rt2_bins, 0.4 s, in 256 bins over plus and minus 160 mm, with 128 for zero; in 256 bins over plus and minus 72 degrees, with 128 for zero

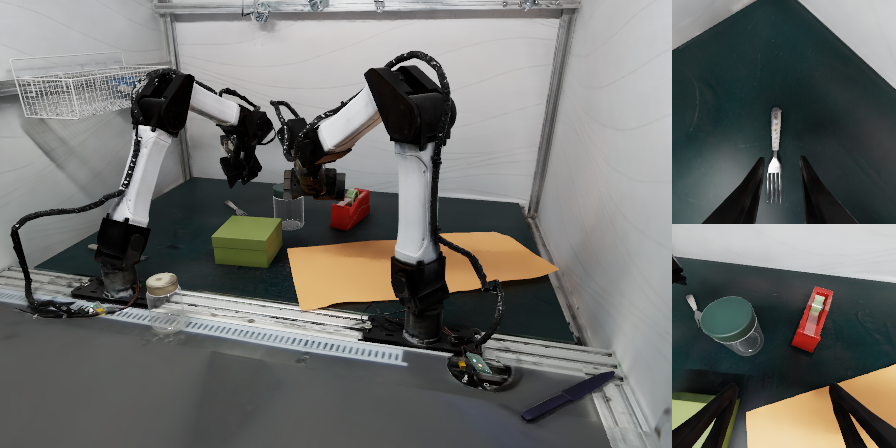R 326 -17 132, 78 14 -61, 18 -98 0, 94. L 498 276 86, 43 42 -80, 74 -67 5, 39. Camera -679 -314 495, 89 22 -39, 24 -97 0

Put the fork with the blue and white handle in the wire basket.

0 128 128 128 128 128 128 0 128 129 128 128 128 128 147
